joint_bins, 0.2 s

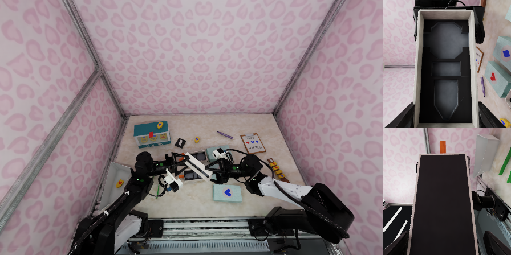R joints 35 75 25 53 -58 95, 178 -3 231, -6 100 3, -4 3 -100, 84. L joints -16 59 23 32 60 93, 227 88 238, 24 -97 -4, -2 4 -100, 69. Camera -112 66 893, 64 0 -77, -1 -100 0

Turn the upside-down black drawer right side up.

121 129 129 129 120 129 234 128 128 128 128 128 128 80
